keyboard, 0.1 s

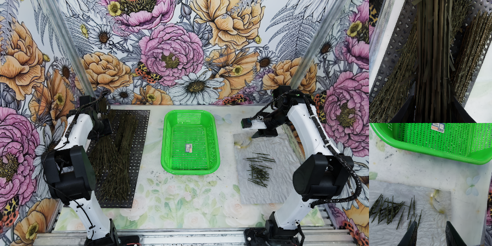R 307 643 510, -36 91 21, -12 -27 96, 37. L -353 723 553, -3 92 40, 93 -12 34, 46. Camera 865, 2 76 65, 100 -2 0

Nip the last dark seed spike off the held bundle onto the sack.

L> a12 f5 k1 e3 j1 x43
